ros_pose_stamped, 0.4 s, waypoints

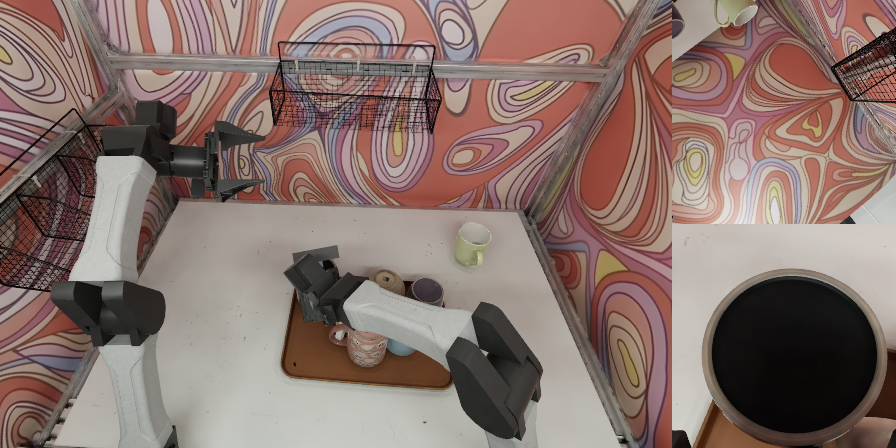R 333 53 69, 63 19 -75, 29 -96 0, 40. L 415 159 423, 23 -95 -21, 80 6 60, 74. Camera -85 -11 790, 69 5 -72, 6 -100 -1
right_pose: {position: {x: 0.3326, y: 0.0531, z: 0.0687}, orientation: {x: -0.925, y: -0.138, z: -0.350, w: 0.050}}
right_gripper: {position: 0.0403}
left_pose: {position: {x: 0.4147, y: 0.1592, z: 0.4234}, orientation: {x: 0.654, y: 0.423, z: -0.210, w: 0.591}}
left_gripper: {position: 0.0740}

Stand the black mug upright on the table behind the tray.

right_pose: {position: {x: 0.3415, y: 0.0566, z: 0.0695}, orientation: {x: -0.922, y: -0.124, z: -0.364, w: 0.050}}
right_gripper: {position: 0.0401}
left_pose: {position: {x: 0.4149, y: 0.1592, z: 0.4233}, orientation: {x: 0.654, y: 0.423, z: -0.210, w: 0.591}}
